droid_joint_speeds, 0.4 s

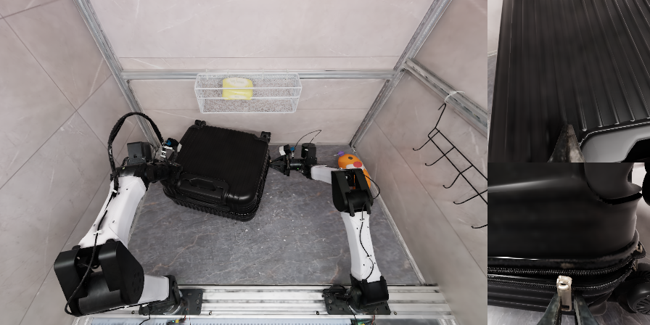R joints 8 147 101 20 -74 -23, 538 -68 86, 12 98 -13, 99 -13 -6, 13. L joints 12 84 71 -37 25 25, 400 312 226, 65 -31 -69, -40 -91 3, 0. Camera -48 63 802, 64 0 -77, 0 -100 0

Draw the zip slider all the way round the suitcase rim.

[-0.02, 0.45, 1.08, -1.35, -0.22, -0.76, 0.86, 0.00, -0.01, -0.01, 0.01, 0.00, 0.00, 1.00]
